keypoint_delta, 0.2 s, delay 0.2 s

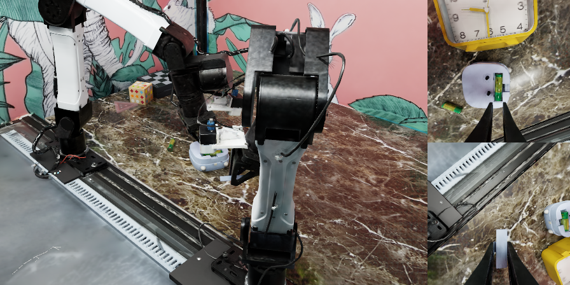R 45 491 685, -43 90 6, -8 -11 99, 20. L -22 503 847, 23 97 9, 34 1 -94, 15. Camera 579, 0 51 86, 100 0 0

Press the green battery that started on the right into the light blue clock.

R500500500500499504500500495 L500500500494500513504500486
